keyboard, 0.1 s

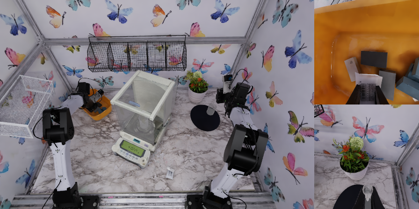R 345 658 639, -11 39 91, 99 -3 13, 11. L -432 848 683, -11 87 48, 75 39 -54, 22. Camera 885, 0 77 63, 100 0 0

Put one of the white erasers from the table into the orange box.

R> x11 L> x10
